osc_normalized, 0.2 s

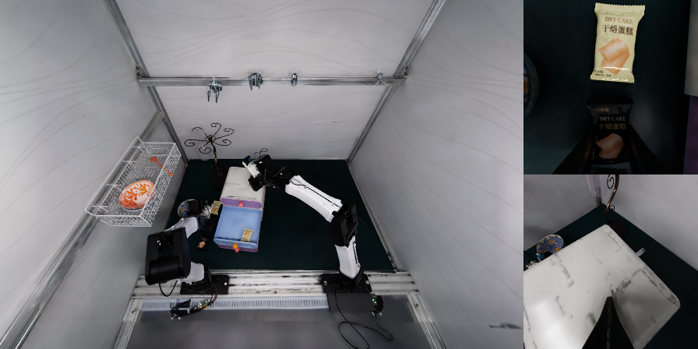R 403 107 240, 51 52 -68, 71 -70 0, 0. L 279 339 14, 39 -6 -92, -13 -99 1, 36. Camera -111 63 903, 64 -1 -77, -1 -100 0

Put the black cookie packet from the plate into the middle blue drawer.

[0.004, 0.000, 0.000, 0.000, 0.000, 0.000, 1.00, -0.070, -0.014, 0.134, -0.001, 0.035, 0.024, 0.28]
